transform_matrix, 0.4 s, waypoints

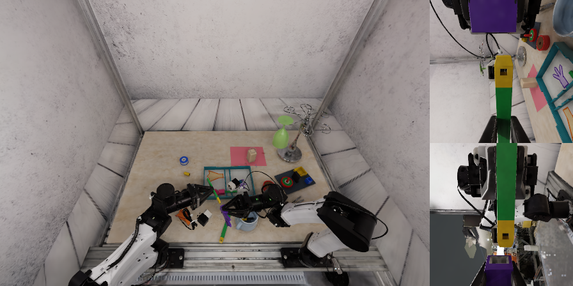R 120 36 223, -24 97 10, -4 9 -99, 23. L 200 92 219, 42 -90 -11, -6 10 -99, 12. Camera -144 76 886, 67 0 -74, 0 -100 0
right matrix: 0.970 -0.042 -0.241 0.120 0.244 0.091 0.966 0.036 -0.019 -0.995 0.098 0.223; gripper: 0.023
left matrix: -0.905 -0.055 0.423 0.200 -0.426 0.099 -0.899 0.092 0.008 -0.994 -0.113 0.219; gripper: 0.012

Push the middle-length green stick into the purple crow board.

right matrix: 0.970 -0.042 -0.241 0.120 0.244 0.091 0.965 0.036 -0.018 -0.995 0.098 0.223; gripper: 0.000
left matrix: -0.904 -0.040 0.426 0.200 -0.428 0.095 -0.899 0.092 -0.005 -0.995 -0.103 0.224; gripper: 0.000
